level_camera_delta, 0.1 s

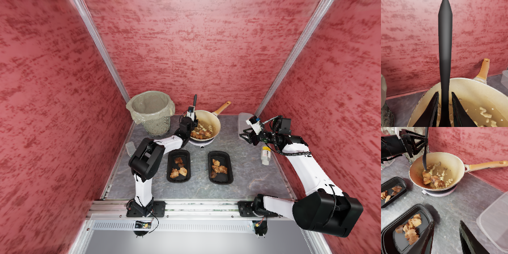R 317 548 403, -58 55 60, 72 0 69, 37. L 21 558 578, 23 5 97, 97 3 -23, 18. Camera 798, 1 77 63, 100 -1 0

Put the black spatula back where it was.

R492498492499497501501 L479425463496493499482
